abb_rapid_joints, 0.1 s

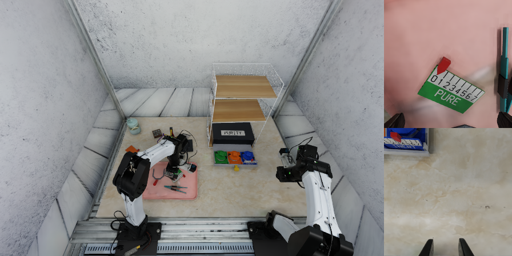R joints -23 59 56 -69 -7 -23, 198 -367 160, 33 0 -94, 0 -100 0, 26. L joints -29 106 75 -62 2 77, 279 146 54, -6 -1 -100, -96 28 6, 93. Camera -135 56 890, 66 0 -75, -1 -100 0
T_ROB_R: MoveAbsJ [-23.1,59.2,56.2,-69.5,-7.4,-22.6], vmax, fine, tool0;
T_ROB_R: g_MoveTo 25.9;
T_ROB_L: MoveAbsJ [-28.9,106.0,75.2,-62.5,2.1,77.2], vmax, fine, tool0;
T_ROB_L: g_MoveTo 92.8;

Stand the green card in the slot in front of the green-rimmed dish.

T_ROB_R: g_MoveTo 26.2;
T_ROB_L: MoveAbsJ [-28.9,104.2,72.0,-58.9,-0.8,109.6], vmax, fine, tool0;
T_ROB_L: g_MoveTo 93.0;
